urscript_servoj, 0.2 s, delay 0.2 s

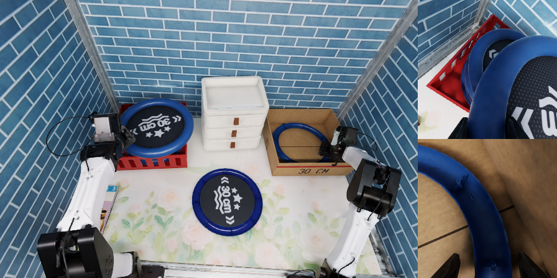R joints -18 135 100 -16 2 0, 560 -489 29, 57 -20 -79, -32 -95 0, 57. L joints 12 80 70 -31 -5 -34, 401 395 253, 72 22 -65, 56 -74 37, 36. Camera -76 72 885, 62 1 -79, 5 -100 3
servoj([-0.3067, 2.3631, 1.7380, -0.2775, 0.0275, -0.0030]) # right
rq_move(90) # right
servoj([0.2031, 1.4042, 1.2290, -0.5325, -0.0813, -0.5856]) # left
rq_move(150) # left

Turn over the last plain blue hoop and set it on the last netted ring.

servoj([-0.3099, 2.3619, 1.7279, -0.2604, 0.0166, -0.0103]) # right
rq_move(88) # right
servoj([0.2233, 1.7040, 1.3820, -0.3745, -0.1928, -0.6748]) # left
rq_move(255) # left
